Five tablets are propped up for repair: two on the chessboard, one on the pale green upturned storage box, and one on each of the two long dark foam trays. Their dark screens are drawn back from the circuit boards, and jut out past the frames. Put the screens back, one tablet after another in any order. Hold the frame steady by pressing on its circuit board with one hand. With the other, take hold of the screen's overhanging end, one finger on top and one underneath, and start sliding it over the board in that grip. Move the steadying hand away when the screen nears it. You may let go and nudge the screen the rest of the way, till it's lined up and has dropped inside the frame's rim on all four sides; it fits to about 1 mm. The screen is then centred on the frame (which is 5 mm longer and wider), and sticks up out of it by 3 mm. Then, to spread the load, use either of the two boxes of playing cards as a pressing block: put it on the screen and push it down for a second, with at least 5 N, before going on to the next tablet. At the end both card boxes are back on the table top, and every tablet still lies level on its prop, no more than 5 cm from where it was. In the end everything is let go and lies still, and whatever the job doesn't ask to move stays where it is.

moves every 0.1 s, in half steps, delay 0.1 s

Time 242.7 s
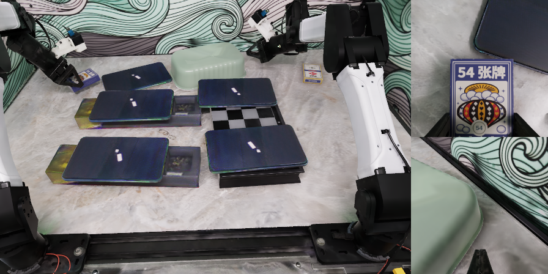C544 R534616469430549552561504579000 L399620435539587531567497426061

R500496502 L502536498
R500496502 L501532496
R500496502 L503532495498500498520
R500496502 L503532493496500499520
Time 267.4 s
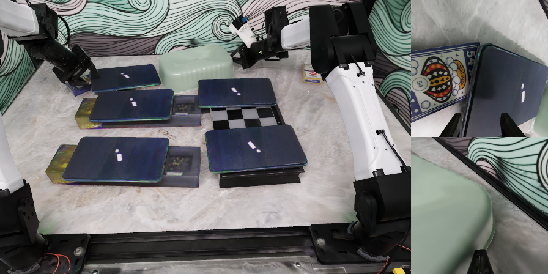C544 R519619464427548549558504582000 L413618433529583547572448546041

R508500507 L496502501
R508500507 L498500502
R508498507
R508500507
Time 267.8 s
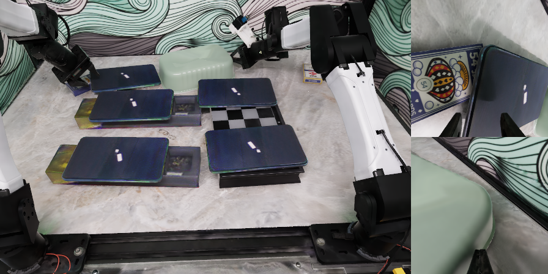C544 R519619464427548549558504582000 L412618433528584547572449547041

R508498507
R508496507
R506496507
R506496507
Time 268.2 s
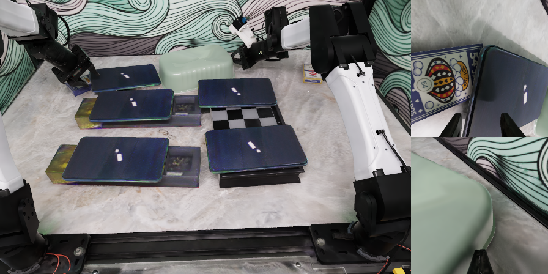C544 R519619464428549549558504581000 L412618433528584547572449547041

R506496507
R506496507 L500498498505512495500
R506496507 L498498492510522492500
R503496505 L501498487514532489500
R503498503 L499500484515538486500
L502498481518532478500
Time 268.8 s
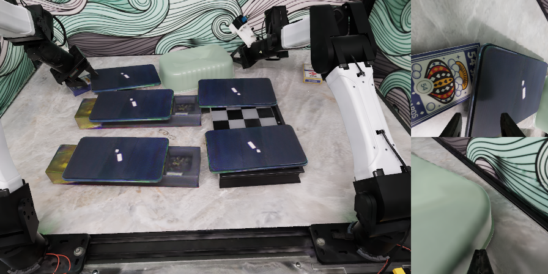C544 R519619465428549549558504581000 L411617432534581548574446540041

L506498480518526468500
L509508476516518460500
L509510477519512457500
L512514481523506456500
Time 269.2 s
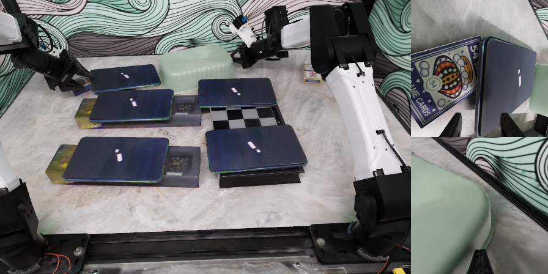C544 R519619465428549550558504581000 L409618429548572549568434530041

L515512482527502455500
L517506494523502466500
L517498504522502479500
L522492518518500490500
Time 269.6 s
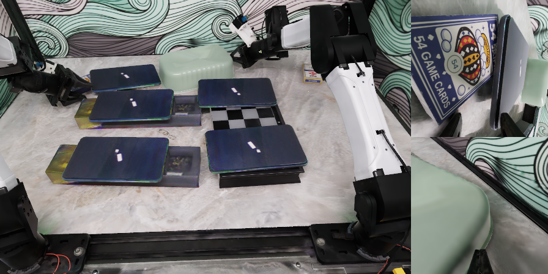C544 R519618465428548550558503581000 L410622425559559555555421526041

L527500519515498493500
L531500522511498495500
L532498524512498497500
L527498521510496498500
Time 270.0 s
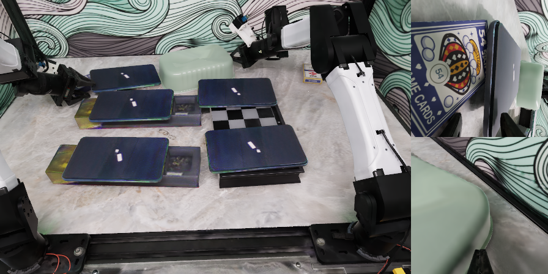C544 R519618465428548550558503581000 L413622427559554559553418523041

L518504515506494499500
L513504514504494501500
L514502515506494501500
L516502515507494503500
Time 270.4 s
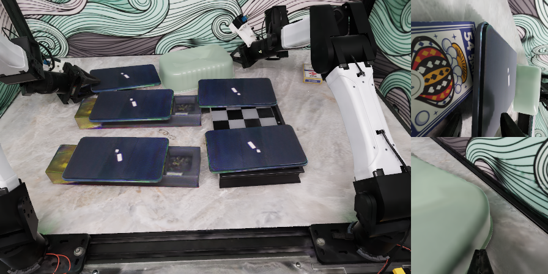C544 R519618465428548550558503581000 L415622430558553562552417522041

L517504513506494501500
L512504510504496501500
L506502507
L503502503
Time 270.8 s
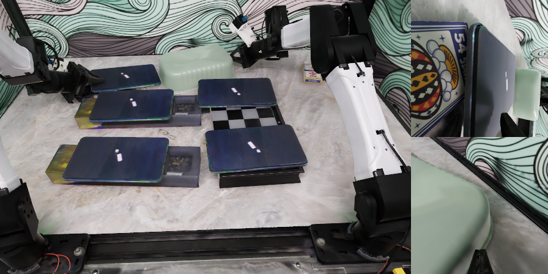C544 R519618465428548550558503581000 L417622432556552564552417522041

L502504502
L502504500
L504504499
L504504499
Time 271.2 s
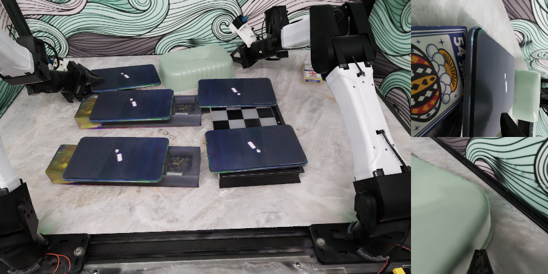C544 R519619465428549550558503581000 L417622432556552565552417522041

L504504499
L502502500
L502504500
L502504498
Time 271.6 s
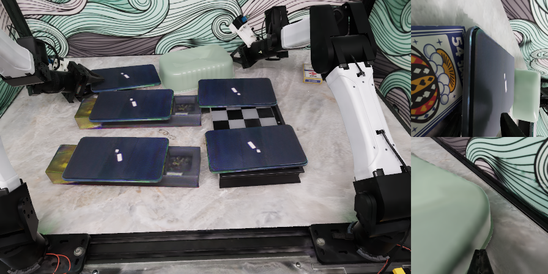C544 R519619465428549550558503581000 L417622432556551565552417521041

L502504498
L502504498
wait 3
L505502503
L508502507
L506496507504500489483
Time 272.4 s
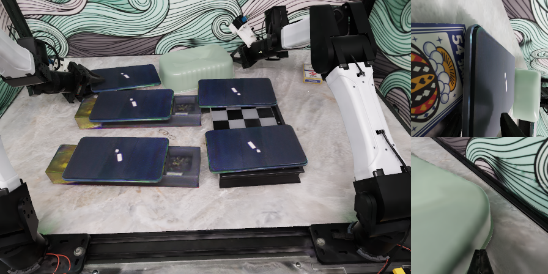C544 R519619465428549550558503581000 L418622432556551565552417521041

L499492504507500478483
L497480505511500467482
L501468504514502460490
L503456503515502458477
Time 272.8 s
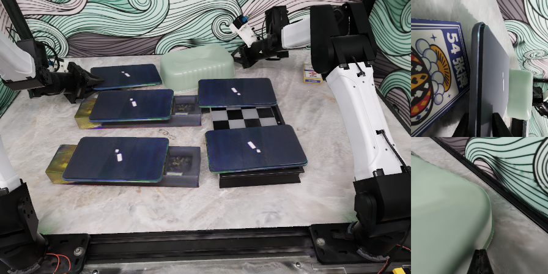C544 R519619465428549550559503581000 L419620432559544567544412518022

L505454503513502458481
L502474502508502472485
L498500498503500485490
L494506499500500492491
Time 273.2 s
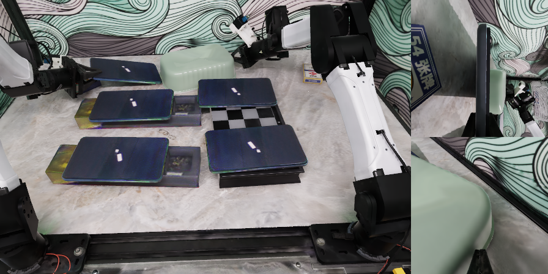C544 R519619465429549550559503581000 L420613433566528569528405512011

L494504499501500494491
L496502499
L496504499
L496504499
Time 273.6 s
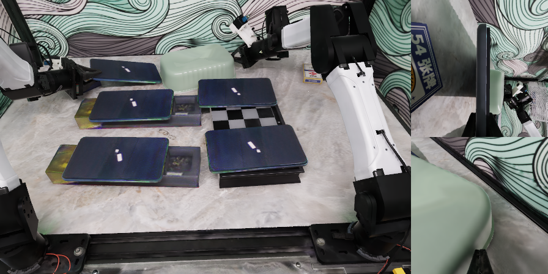C544 R519619465429549550559503581000 L420613433567526570526404512011

L496502499
hold
hold
hold
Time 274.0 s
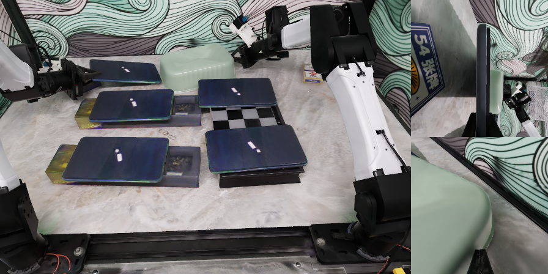C544 R519619465429549550559503581000 L419613433567525570525404511011

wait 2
R503500497500498498500 L489492506
R509498496497496497500 L480484512
R515498486497488495500 L468468521
R520496477497480495500 L462454533
R522490471501472494500 L462434541504500499491
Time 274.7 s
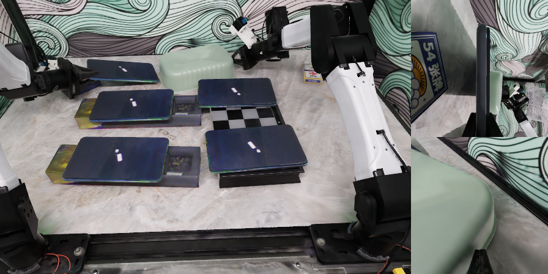C544 R520620463428551547557505582000 L416612434567526569523404514010

R523488464501468494500 L469414544509502496491
R516488462501470494500 L481398543513506495491
R508490461501472494500 L490394539513508493491
R503492467501476494500 L499402531512508491491
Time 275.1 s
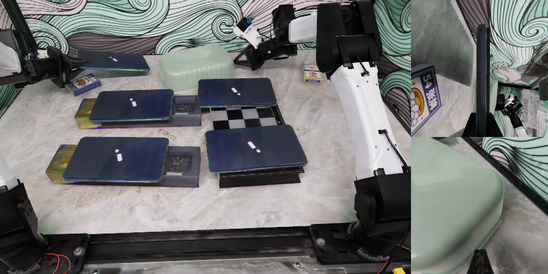C544 R523620458424553537546505589000 L410606440565526571521404516010

R501488475503480495500 L503412522512510491491
R501486485504486499500 L505422515512510491491
R502490489504490499500 L505424515513508493491
R503488493502492500500 L505424515515508495491
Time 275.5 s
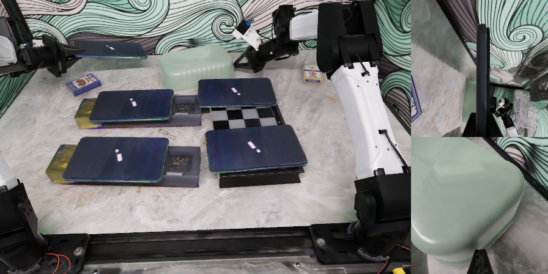C544 R522620455422555530538504592000 L409599443566523571517403516010

R503488493502492500500 L505426515515508495491
R503486495502494502500 L505430513516508497491
R504488499 L505430511516508499491
R504490501 L505432511518508498491
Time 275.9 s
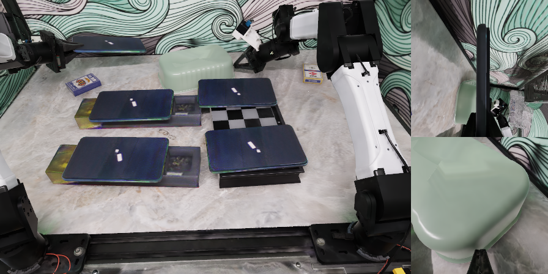C544 R522620453421555528536504593000 L408596444567522571514402516010

R504490501 L505428511518508498491
R504490501 L505430511518508500491
R504492501 L505432511521508502491
R503492503 L506436509519508502491
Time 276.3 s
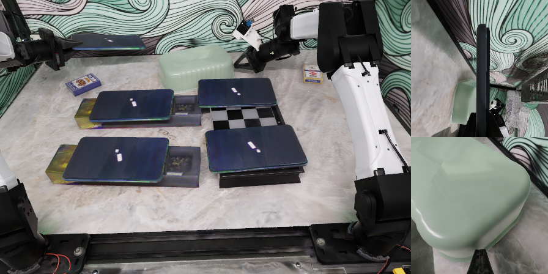C544 R522619453421554527535504594000 L408595445567521571512402517010

R503494503 L506440509519508502491
R501496504 L506440509519508504491
L506440509519508504491
L506446507519508504491
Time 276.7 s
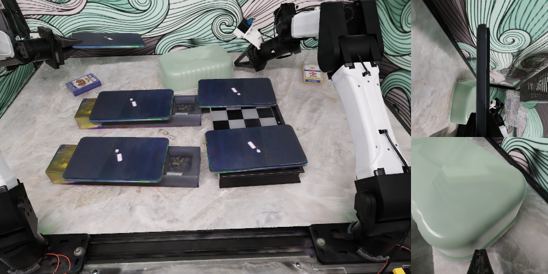C544 R522618454420554527534503594000 L408593445568519571512402516010

L505460503515506503491
L504474501509502502491
L502484500
L500488502
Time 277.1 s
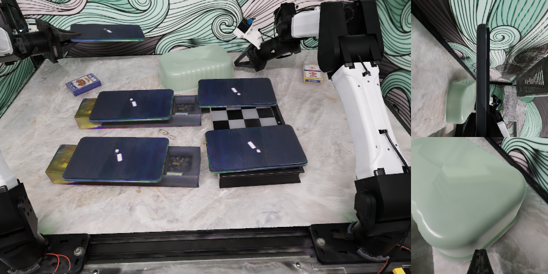C544 R522618454420554527534503594000 L409589446570516570513401510010

L500488500
L500490500
L500490500
L498490500
L498490500
L498490500
L498492500
L498496500
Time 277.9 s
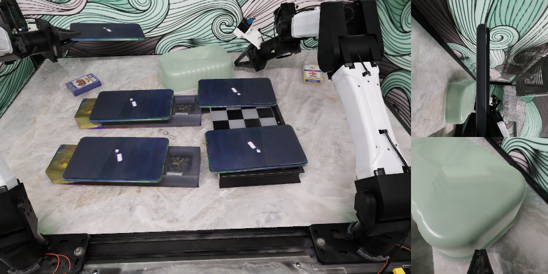C544 R522618454420554527534503594000 L409588446570515570513401509010

hold
L498504502
L500506500
L500504500
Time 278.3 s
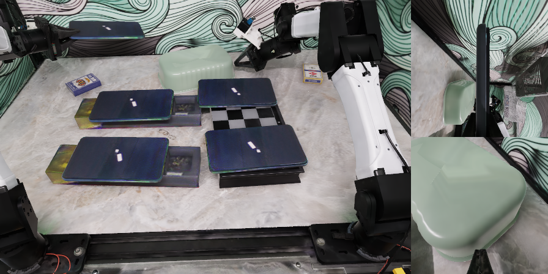C544 R522618454420554527534503594000 L409587446569515571513401508010

L500504500
L500504500
L500504500
L500504500
L500504500
R494502499
R487502497
R478502493500498498500
R469502490500496498500
R460502486500492498500
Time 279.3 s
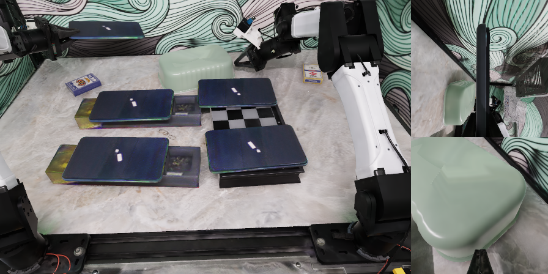C544 R522618454420554527534504594000 L408587446569515571513401508010

R455502483500492498500
R462502486500494498500
R468506486498494498500
R473506488
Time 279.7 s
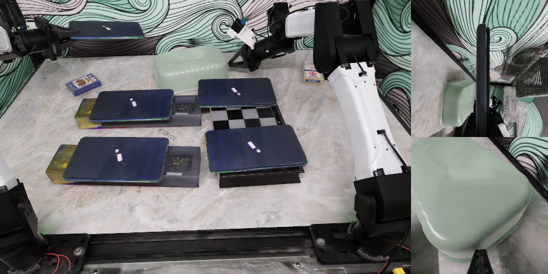C544 R517617452419554525531503595000 L408587446569515571513401508010

R475506489
R477508489498496498500
R475508487
R473508488500496498500
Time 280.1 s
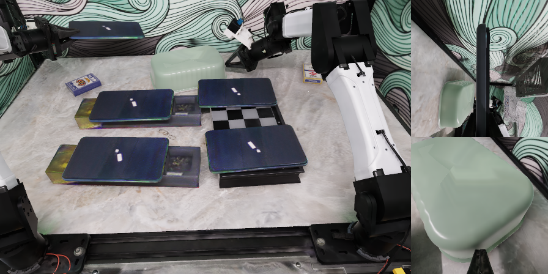C544 R515617451419554523530503595000 L408587446569515571513401508010

R475508487
R479508488
R484508491
R490508492
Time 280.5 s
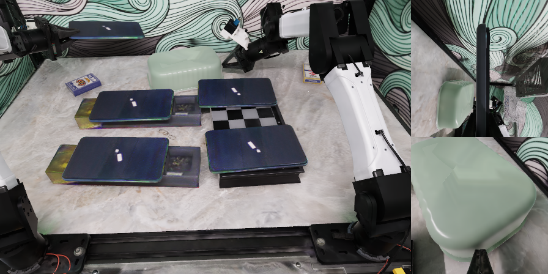C544 R512617450419554522528503596000 L408587446569515571513401508010

R492508493
R492508493
R492508493
R493506495
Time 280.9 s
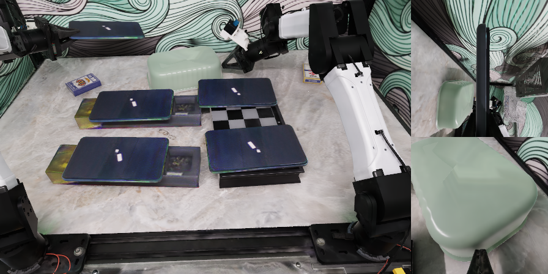C544 R512618450419554522528503596000 L408587446569515571513401508010

R493500497
R496494501
R500494500
R502492502
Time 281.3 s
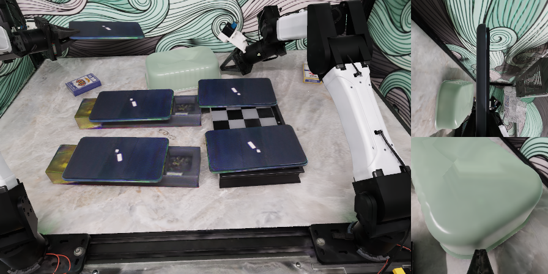C544 R511619449419555521528504596000 L408587446569515571513401508010

R502492502
R502490502
R502492502
R500492502
R500492502
R500492502
R517488511500502500500
R533484519502506500500
R550468532504512499500 L513500501500502500491
R567458543504516499500 L524498505
R564456541504516499500 L524498505500504500491
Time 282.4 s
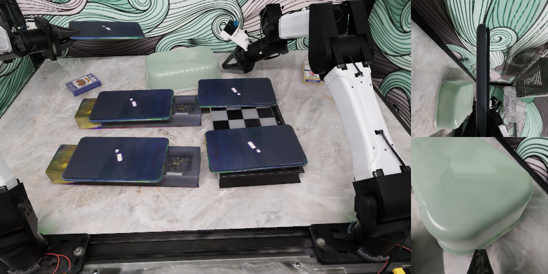C544 R514618451420555524530503595000 L409587446569515571513401509010

R564444541506516499500 L543494511500506502491
R561448534504516499500 L559490516499508504491
R556448531502514500500 L561488517499508504491
R560440532504514499540 L569488518501508504491
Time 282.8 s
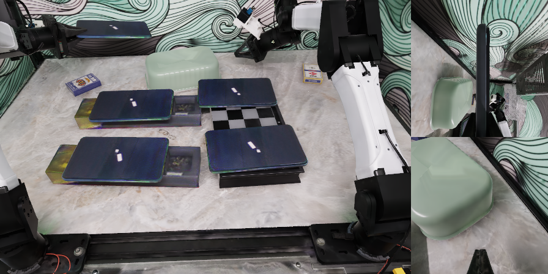C544 R523611458422554532538500593000 L415586447572516568514401509010

R566434531506516499540 L573492517501508506491
R558448524502514500540 L565496515499504506491
R553460517500512498540 L570496513499506506491
R544460515500510500540 L576498510501506506491
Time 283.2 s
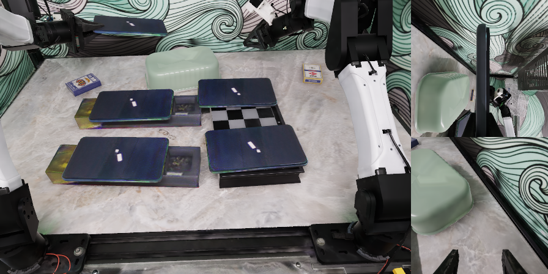C544 R532601463425552540545495589056 L427584449576517563515402509010

R533474509500508500525 L565498508501504506491
R521498504496506499508 L571504505502506508491
R515504501494504499500 L568508502502506508491
R510502500 L558508502504504507491
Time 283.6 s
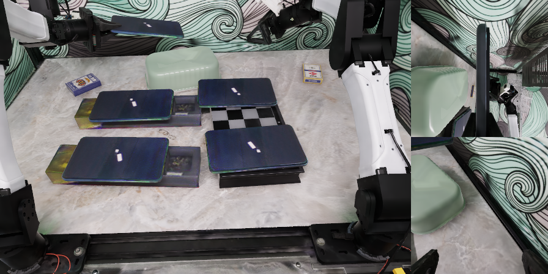C544 R536596465426552544547494588090 L440585449578519559517402509010

R508502500 L549512500506502507491
R508508500 L538516498505502505491
R509508502 L528520498505500505491
R509508502 L523522495505500505491
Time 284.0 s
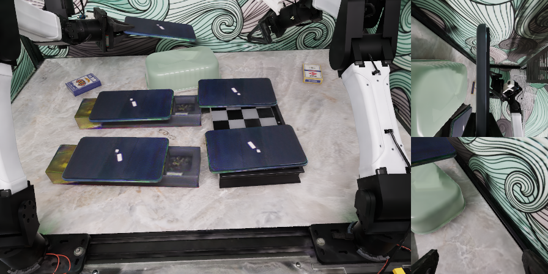C544 R537595464426552543548494588090 L448586448580521556519402509010

R507508503 L518522496505500505491
R504516501 L515520495505500505491
R500518500 L513520495507500505491
R498518500 L513522495507500505491
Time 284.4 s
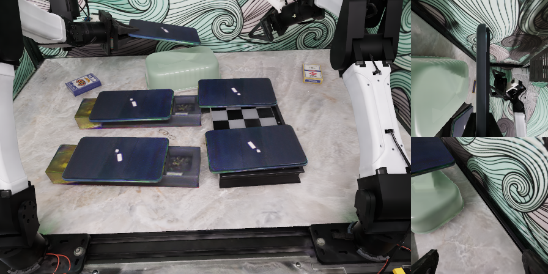C544 R538594465427552544548494587090 L451588448581522555520402509010

R498518500 L513522493507500503491
R498516500 L515520493507500503491
R498512500 L511518495507500503491
R498506500 L508512498507500503491
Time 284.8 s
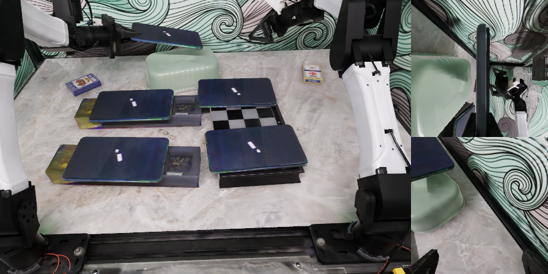C544 R538595465427553544548495587090 L452590446581522555520403509010

L504508501507498503491
L502508502507498503491
L502508500507498503491
L504510499505498503491
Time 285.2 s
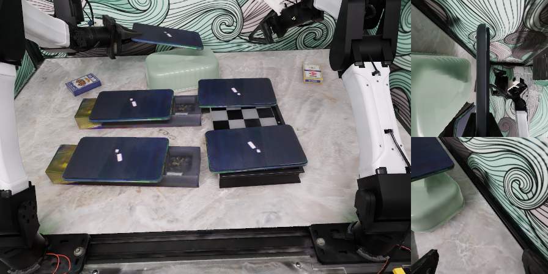C544 R538596465427553543548495587090 L453590446581522555521402508010

L504508499
L502504502
hold
hold
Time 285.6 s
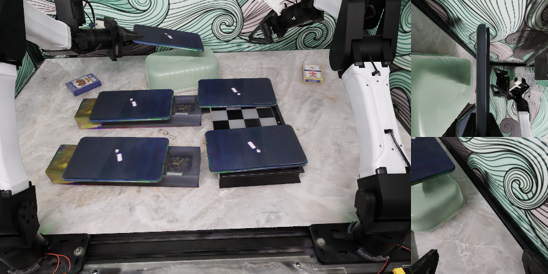C544 R538596465427553543548495587090 L453591446580522556521403507010

hold
hold
hold
L500514492
L499526486
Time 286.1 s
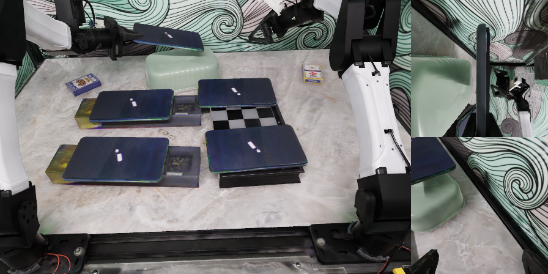C544 R538596465427553543548495587090 L453591446580521556522403506010

L500534482
L500532482
L499522486
L499516488
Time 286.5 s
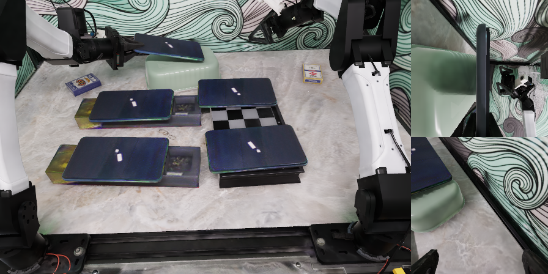C544 R538596465427553543548495587090 L453597443580523555522403508010

L500514490
L500514490
L498518492497500503514
L494524493495500507500
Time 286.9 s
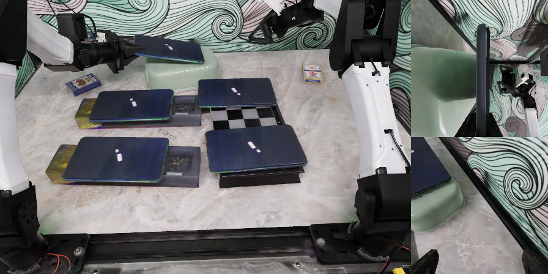C544 R538596465427553543548495587090 L453599442580521556522403505011

L494532493493500514505
L492544493489500517494
L492552492486498519500
L494552491486498521500
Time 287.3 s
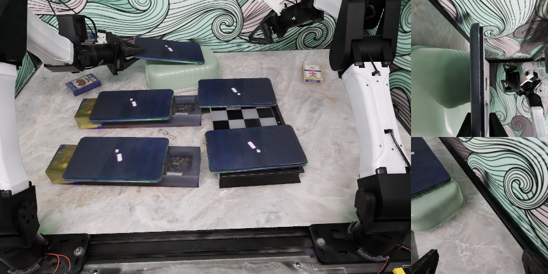C544 R538596465427553543548495587090 L453601441580523556527404502017

L494542493487498517500
L497540495487498517507
L497536495487498517507
L497536497487496517500
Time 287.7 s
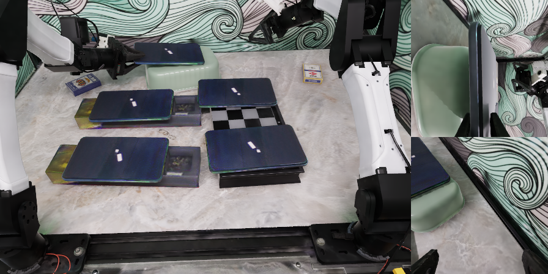C544 R538596465427553543548495587090 L453605440578530555534406503022

L497534497487496515505
L500534498487498515505
L500530498486498513500
L500524498488498509510
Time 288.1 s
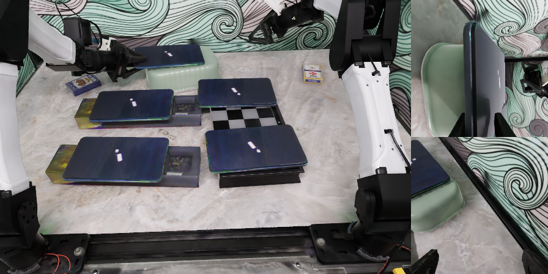C544 R538596465427553543548495587090 L453608440575535556540408504029

L503522497487498507510
L501522496487498505505
L499520496487498505500
L499518496488498503500
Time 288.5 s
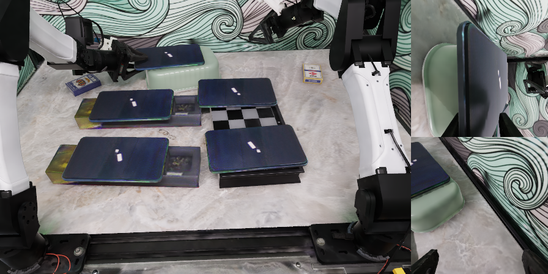C544 R538596465427553544548495587090 L453608440574537556542409504038

L499518496488498503500
L499518496488498503500
L499516496488498503500
L499516496490498502500
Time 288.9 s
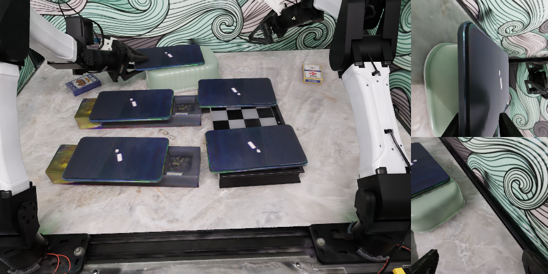C544 R538596465427553544548495587090 L453609440574538555543410505038

L499514496492500502500
L499512496
L500508498
L500506498
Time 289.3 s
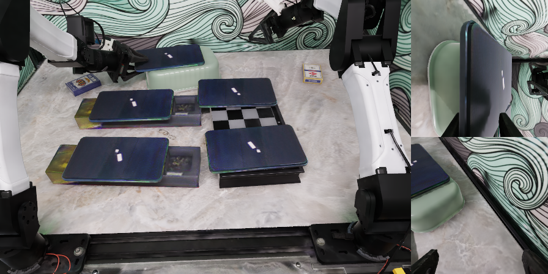C544 R538596465427553544548495587090 L453610440573541554543410508038

L500506498
L500506498
L500506500
L500506500
L500506498
L500506498
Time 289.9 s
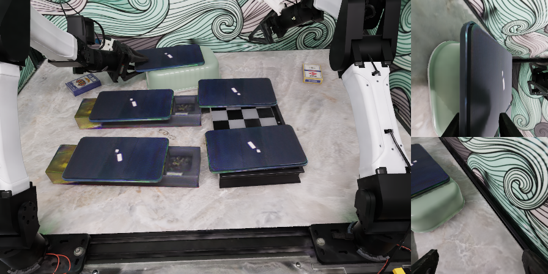C544 R538596465427553544548495587090 L453610440573541554544410508038

L500504498
L500504498
L500504498
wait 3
L488502501500498498506
L476502503500494498506
L459502507500490498500
L441502509500488498500
